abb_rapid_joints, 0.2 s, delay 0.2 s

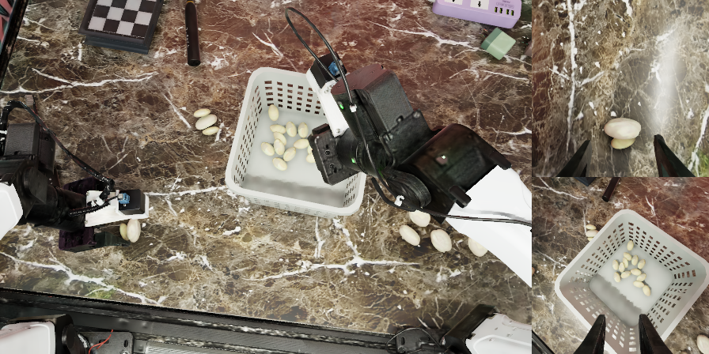R joints 39 76 68 -45 2 12, 278 -85 215, 48 36 -80, 47 -88 -11, 29. L joints 5 78 39 -51 29 90, 198 232 57, 2 -49 -87, -100 -5 1, 54. Camera -10 -7 883, 33 0 -94, -1 -100 -1
T_ROB_R: MoveAbsJ [39.4,75.8,68.2,-45.2,1.5,11.7], vmax, fine, tool0;
T_ROB_R: g_MoveTo 29.1;
T_ROB_L: MoveAbsJ [4.6,78.1,39.5,-51.5,29.2,89.7], vmax, fine, tool0;
T_ROB_L: g_MoveTo 54.0;

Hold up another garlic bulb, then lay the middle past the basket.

T_ROB_R: g_MoveTo 28.6;
T_ROB_L: MoveAbsJ [2.7,79.9,36.7,-46.0,29.0,87.8], vmax, fine, tool0;
T_ROB_L: g_MoveTo 54.3;
